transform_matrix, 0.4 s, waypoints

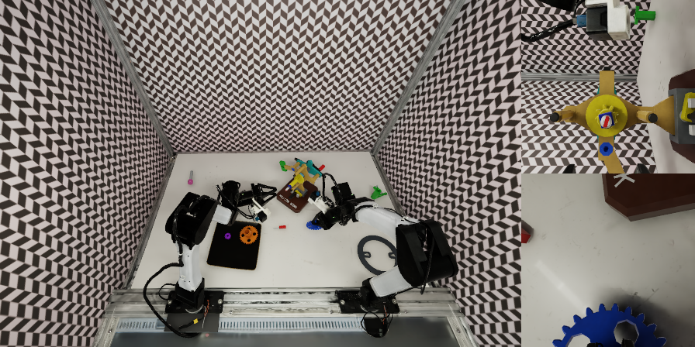R 286 -160 51, 18 50 -85, 63 -72 -29, 12. L 370 17 148, 25 -97 -1, -3 1 -100, 34. Camera -120 56 881, 63 1 -78, 0 -100 -2
right matrix: 0.754 0.632 0.181 0.286 0.483 -0.719 0.499 -0.160 0.445 -0.288 -0.848 0.051; gripper: 0.012
left matrix: -0.968 -0.031 0.249 0.370 -0.249 0.005 -0.968 0.017 0.029 -0.999 -0.013 0.148; gripper: 0.034

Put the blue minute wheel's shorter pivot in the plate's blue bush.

right matrix: 0.756 0.631 0.177 0.284 0.483 -0.719 0.500 -0.158 0.443 -0.293 -0.848 0.040; gripper: 0.000
left matrix: -0.968 -0.031 0.249 0.370 -0.249 0.005 -0.969 0.017 0.029 -1.000 -0.013 0.148
